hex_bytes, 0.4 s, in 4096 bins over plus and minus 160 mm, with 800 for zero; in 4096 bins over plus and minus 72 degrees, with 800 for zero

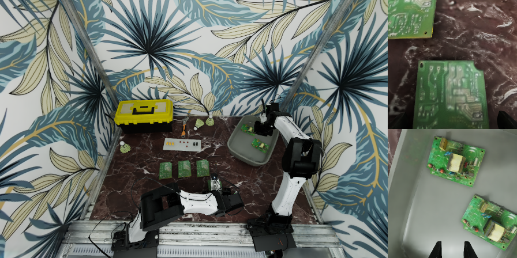R 389 769 601, -9 92 37, 97 17 -19, 23. L 126 854 276, 8 78 62, 98 -16 8, 90. Camera 887, 1 78 63, 100 -1 0

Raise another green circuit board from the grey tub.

9FC8979257147969AABD091E82061A7FB80580400B
